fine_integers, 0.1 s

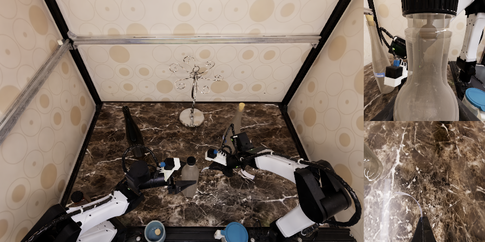R 270 -76 84, 8 73 -68, 99 -11 0, 1. L 178 24 225, 17 -98 -2, -98 -17 0, 64. Camera -127 54 899, 63 0 -77, 1 -100 0
27041,-7592,8438,-18430,-16461,-8038,72,17765,2418,22495,13483,-11366,13298,6351

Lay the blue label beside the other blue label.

25627,-11944,7883,-20028,-16419,-7162,0,17760,2421,22480,13485,-11367,13294,2288
